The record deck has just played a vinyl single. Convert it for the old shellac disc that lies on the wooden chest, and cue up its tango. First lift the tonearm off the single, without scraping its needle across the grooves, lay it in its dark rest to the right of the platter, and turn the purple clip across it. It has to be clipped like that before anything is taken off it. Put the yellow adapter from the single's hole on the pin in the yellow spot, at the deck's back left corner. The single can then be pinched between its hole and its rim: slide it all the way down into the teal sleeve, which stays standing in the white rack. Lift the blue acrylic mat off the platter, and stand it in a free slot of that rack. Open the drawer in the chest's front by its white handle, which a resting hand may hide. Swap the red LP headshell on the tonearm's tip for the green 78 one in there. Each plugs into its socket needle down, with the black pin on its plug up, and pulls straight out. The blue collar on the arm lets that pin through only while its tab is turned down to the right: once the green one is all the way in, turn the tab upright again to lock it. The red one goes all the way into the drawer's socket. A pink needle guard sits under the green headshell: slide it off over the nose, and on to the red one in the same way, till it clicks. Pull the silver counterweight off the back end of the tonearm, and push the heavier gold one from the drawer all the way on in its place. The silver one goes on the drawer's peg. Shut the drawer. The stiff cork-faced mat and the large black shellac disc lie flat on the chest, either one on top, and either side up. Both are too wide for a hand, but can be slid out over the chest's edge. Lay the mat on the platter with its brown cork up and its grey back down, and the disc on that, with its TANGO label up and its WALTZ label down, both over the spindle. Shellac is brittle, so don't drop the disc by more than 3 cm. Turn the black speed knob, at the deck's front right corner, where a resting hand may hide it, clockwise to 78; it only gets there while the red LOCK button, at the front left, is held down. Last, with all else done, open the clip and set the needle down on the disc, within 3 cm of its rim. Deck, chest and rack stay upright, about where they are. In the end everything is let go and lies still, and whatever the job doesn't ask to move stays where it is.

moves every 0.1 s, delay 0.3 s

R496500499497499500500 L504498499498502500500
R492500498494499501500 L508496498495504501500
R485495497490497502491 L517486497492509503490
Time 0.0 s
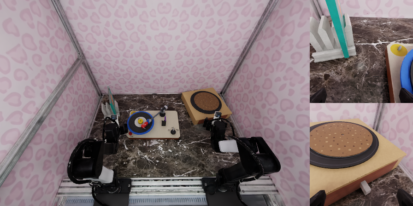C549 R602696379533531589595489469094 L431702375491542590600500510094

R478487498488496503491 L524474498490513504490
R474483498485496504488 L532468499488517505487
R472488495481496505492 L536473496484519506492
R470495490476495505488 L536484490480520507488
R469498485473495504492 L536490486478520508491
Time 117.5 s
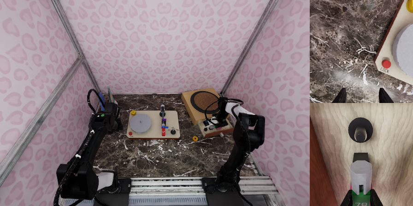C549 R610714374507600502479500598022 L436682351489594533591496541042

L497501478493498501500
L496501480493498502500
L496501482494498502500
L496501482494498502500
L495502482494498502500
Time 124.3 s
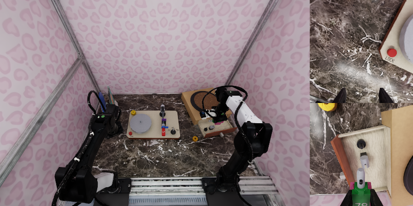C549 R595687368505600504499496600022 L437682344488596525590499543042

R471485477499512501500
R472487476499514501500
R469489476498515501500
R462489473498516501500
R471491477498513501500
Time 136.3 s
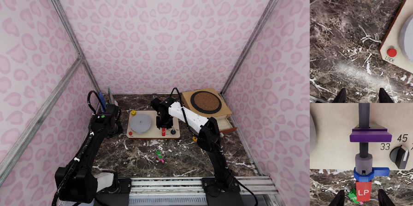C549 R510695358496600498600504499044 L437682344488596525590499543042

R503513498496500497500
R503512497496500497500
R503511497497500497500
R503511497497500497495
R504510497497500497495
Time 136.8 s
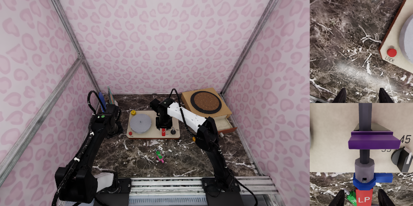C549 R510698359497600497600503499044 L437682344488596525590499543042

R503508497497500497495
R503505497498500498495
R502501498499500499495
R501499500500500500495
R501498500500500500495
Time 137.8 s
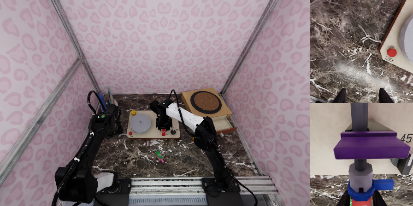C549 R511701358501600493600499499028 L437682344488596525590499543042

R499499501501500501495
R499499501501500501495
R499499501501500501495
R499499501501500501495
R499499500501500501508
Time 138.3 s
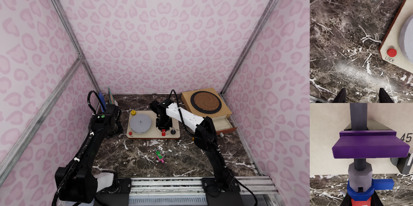C549 R511701358501600493600499499022 L437682344488596525590499543042

hold
hold
hold
hold
R500499495498500500500
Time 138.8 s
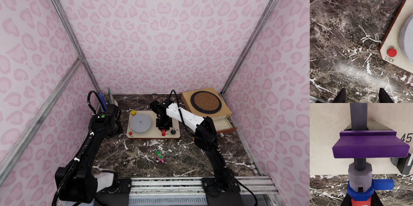C549 R511701358500600493600500499022 L437682344488596525590499543042

R499498491496500500500
R499498486495499500500
R499497483494499500500
R500496480497500499500
R500493478500500499500
R501493476501500499500
R501492473500501498500
R501492471
R501492468496500498500
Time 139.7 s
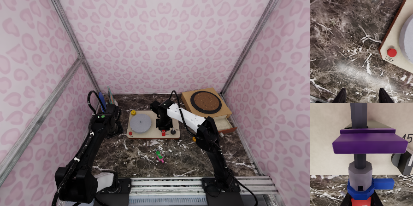C549 R511701358499600497600501498022 L437682344488596525590499543042

R501493466495499498500
R501492470497499498500
R501492486
R502494494
R501496497
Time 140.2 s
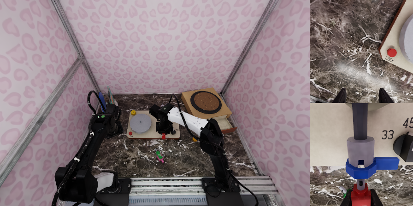C549 R511700350499600498600501499022 L437682344488596525590499543042

R501497497
R501496497
R501496497
R501496498
R501497498
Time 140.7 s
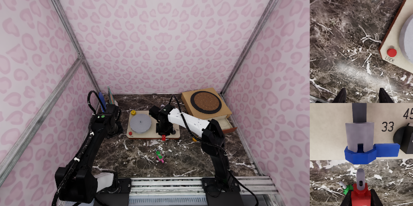C549 R511699349499600498600501498022 L437682344488596525590499543042

R501498498
hold
hold
hold
hold
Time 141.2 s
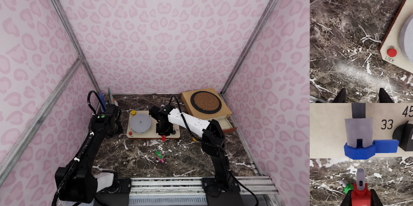C549 R511699348500600498600500498022 L437682344488596525590499543042

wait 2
R501498495 L507503498
R502497489500498501500 L513505496500499500500
R513496493500493500500 L525510493499498500500
R521497500501489501500 L532514490498496500500
R525499507501487501500 L532514490498495500500
R528501511501485501500 L531516489498493500500
R528501514501483501500 L531517489498492500500
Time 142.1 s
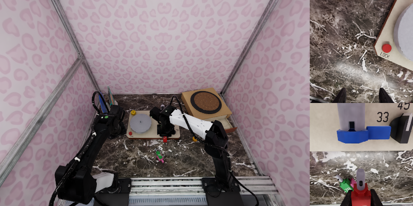C549 R513697345500600498600500501022 L443684343490596525591499541042

R529502514501481501500 L533517489498492500500
R520502511501484501500 L522513493499492500500
R520502510501484501500 L522513493499491500500
R522503510501483501500 L525514491499492501500
R527503511501481500500 L533517488498493501500
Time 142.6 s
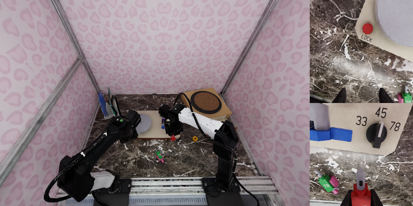C549 R526695347501600498599500516022 L459689338492597521592498540042

R521503510501485501500 L524513491499494501500
R522503511501484501500 L523512493499492500500
R524504510501483500500 L526511493500492500500
R527504511501481500500 L534514491499493500500
R520503510501485500500 L527508494500495500500
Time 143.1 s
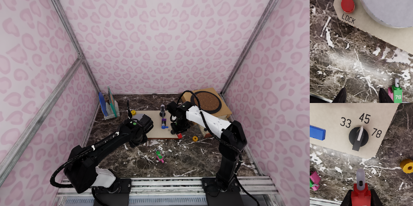C549 R535694350501600499595500532022 L472694334492598518590499543042

R521503510501484501500 L528506496500494499500
R523504510500483501500 L531506495500494499500
R528505510500481500500 L538510491499494499500
R521504509500485500500 L529508492499495499500
R523505509500483500500 L528508492499494499500
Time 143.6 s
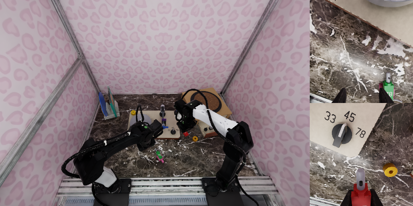C549 R545694353501600500588499547022 L483699331492598516589500546042

R526505510500481500500 L531509492498494499500
R528505510500481500500 L534511490497495499500
R535505512500479500500 L524514491498496500500
R537505513500476500500 L512515494498496500500
R530506510500479500500 L503511497499496500500
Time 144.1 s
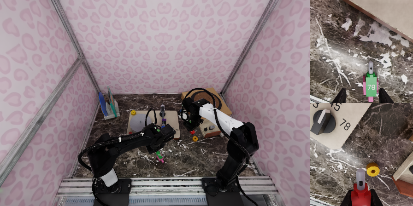C549 R556694356502600501579498562022 L497704328492599515587500549042

R531506511500477500500 L500508497499497501500
R534507511500476500500 L497507496498498502500
R528506510500479500500 L495506494498499503500
R532507511499478500500 L495506494497499503500
R534507511499476500500 L494506494497499503500
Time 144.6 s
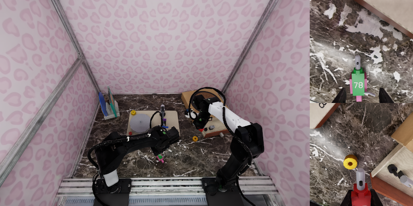C549 R570694360502600501564497577022 L503707327494599515586498551042

R528507510499478500500 L494506494497499503500
R531508512499478500500 L495505495498499503500
R533509515499476500500 L496504496
R528509515499479500500 L497502497
R532511517499478500500 L497501498
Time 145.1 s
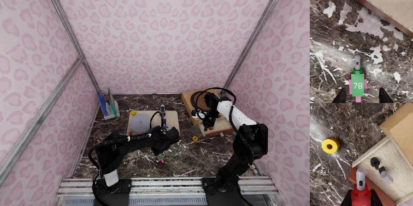C549 R584694364503600503546496589022 L503708327494599514586498552042

R534513516498476499500 L497500498
R529513515498479500500 L498500499
R532513515498478499500 L498500499
R536513516498477499500
R530513514498479500500
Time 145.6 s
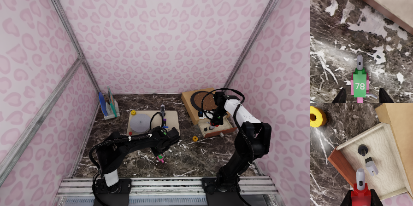C549 R597694367504600504524496597022 L502708326492599513585500552042

R534514515497479500500
R536515515497477499500
R530514513497480500500
R526522509497482500500
R523529509497483500500
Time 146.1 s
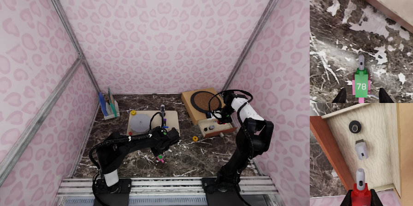C549 R610696372505600504503496600022 L502708326492599513585500552042

R516537509497487500500
R510540507497491501500
R505539504497494501500
R503532502497496501500
R502529501498497501500
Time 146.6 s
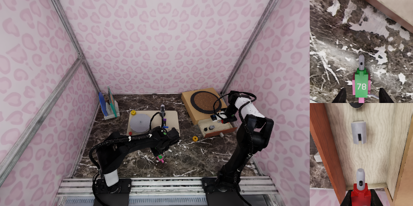C549 R619701375506600504485496599022 L502708326492599513585500552042

R501528501497498502500
R499528499497498502500
R499527500497498502500
R499525498496498502500
R499524499496498502500
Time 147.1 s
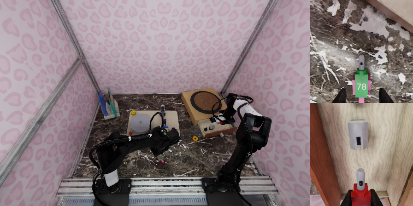C549 R619707376506600505482496598022 L502708326492599513585500552042

R497524498496498502500
R496526498496498502500
R496524497495498502500
R496522497496498502500
R497520497496498502500
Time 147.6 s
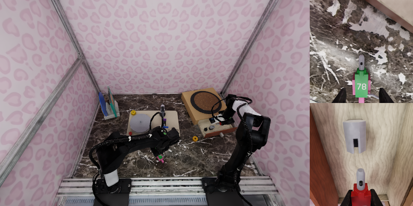C549 R619709377506600506482495598022 L502708326492599513585500552042

R497519497496498502500
R498517497496498502500
R498517497496498502500
R498515497496498502500
R498510497497499502500
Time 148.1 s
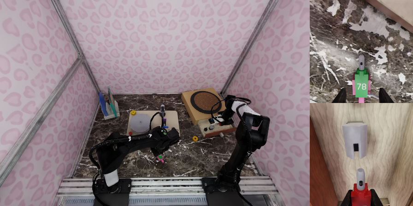C549 R619711377506600506481496598022 L502708326492599513585500552042

R498504499
hold
hold
hold
hold
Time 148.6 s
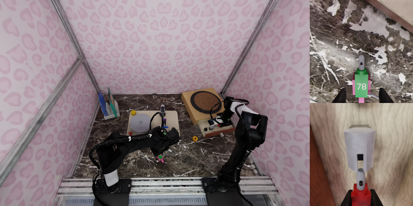C549 R619715376505600502480499598022 L502708326492599513585500552042

hold
hold
R497500499499499500505 L500506500
R495500499 L499513500500501499500
R492500498499498500500 L500518501
R491500498498497500500 L502519502
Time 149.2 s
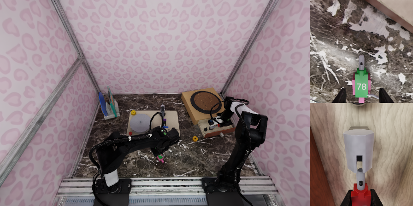C549 R618715376504600502479499598022 L502709326492599513585500552042

R493500497 L505517504
R496500497 L505518504
R497499496 L504515503
R497497496 L504511503
R496496496 L503506503
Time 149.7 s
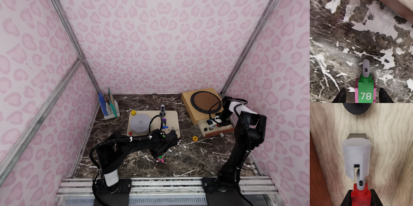C549 R616715376504600502477499597022 L501714325492599513585500552042

R496494496497499501500 L503505503
R495493496497499501500 L502505502499500501495
R495492496497499501500 L501505502499500501495
R494495497 L502504502499500500490
R494498499499498500500 L503500502500500499490
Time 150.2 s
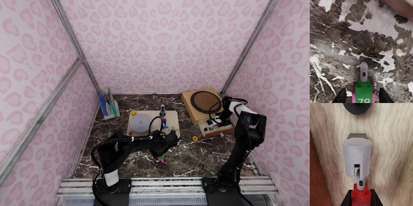C549 R616715376504600501477500597022 L501716326493599514585499552042

R493500499 L503499502500500499490
R492502499 L502499501500500499490
R492502499 L502499501500500499490
R493502499 L502499501500500499490
R496501499 L502499500500500500490
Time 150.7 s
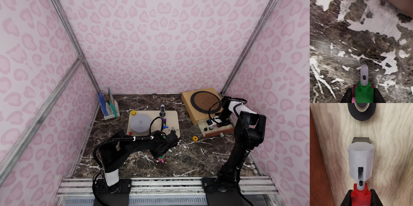C549 R615715375504600500476501597022 L501717326492599513586500551026

R497501499 L502499500500500500495
R498501499 L501499500500500500495
R498501499 L500499500500500500495
R498501499 L500499500500500500505
R498501499
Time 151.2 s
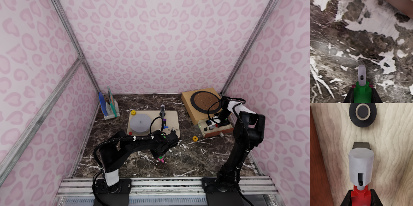C549 R614715375504600499475502597022 L502717326492599513586500551022

R498501499
R498501499
R498501499
R498501499
R498501499
R498501499
R496500499501501501508 L499495499500500500508
R494500498502502501500 L498491499
R490499497503503502500 L498482499
R486498497504504503500 L499475499
R483498496502503505500 L503466506500505499500
R481498495500501506500 L506460513500511498500
R482499496499500507500 L509466520499517498500
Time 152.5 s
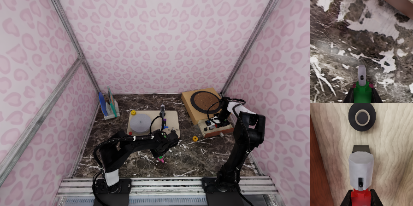C549 R612715375504600501476500597022 L502716326491599512586502551022

R479499495499499508500 L508475523499522499500
R480499495499499507500 L508483523498525501500
R480499495499499507500 L510490523498527502500
R480499495498499508500 L511493524497528502500
R480499495498499508500 L510493523498527502500
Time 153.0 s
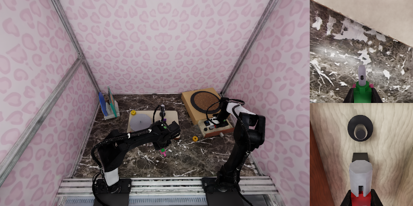C549 R611715374503600503478498598022 L506703334497599514592497538022

R480499495498498508500 L507494517498521501500
R483499495498499506500 L505496514500516501500
R486498496499499505500 L503499513501512501500
R488498496499499504500 L504500514502510501500
R489498497499499504500 L504500515502508500500
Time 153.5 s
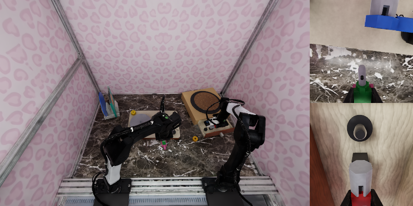C549 R611715374503600503479498598022 L510699343500599512599499511022

R490498497499499504500 L503499513502506500500
R491498497499499503500 L502500512503503500500
R493498498500499502500 L502500512503502500500
R495498498 L502501513504501500500
R496497499500500501500 L502501515505501499500
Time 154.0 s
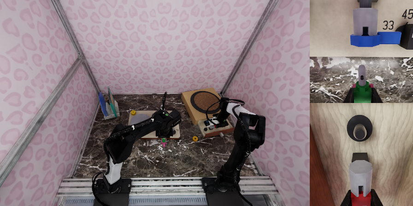C549 R611715374503600503479498598022 L511698347500599513600500500022

R497497499 L502501514505500499500
R497497499 L502500513505500499500
R497497499 L502500511504500500500
R497497499 L502500510504500500500
R497497499 L502500510504500500500
